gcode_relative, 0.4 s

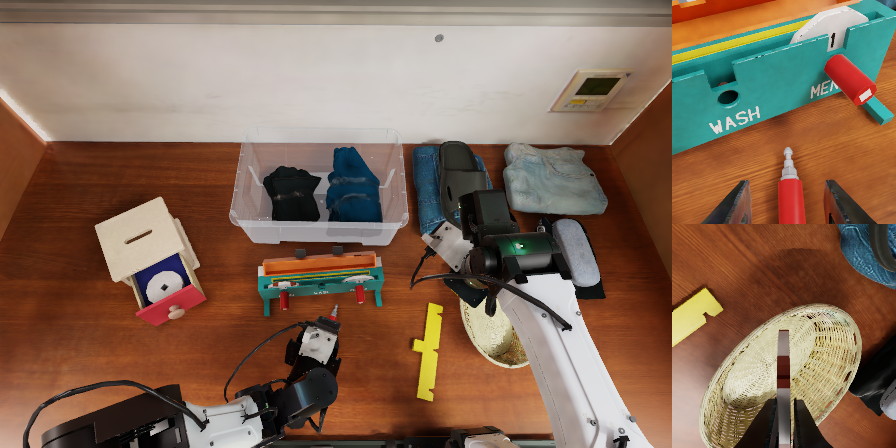R 294 -264 199, 27 -22 -94, 67 -66 35, 6. L 229 -2 69, 86 -30 -42, -34 -94 -2, 34. Camera 60 -15 820, 47 -1 -88, 0 -100 1

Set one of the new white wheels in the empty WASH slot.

T1 G91 G1 X-26.7 Y-43.7 Z-70.4 A-6.8 B-3.5 C-10.3 S0.0
T2 G91 G1 X63.7 Y42.1 Z62.1 A7.4 B7.1 C10.0 S81.9
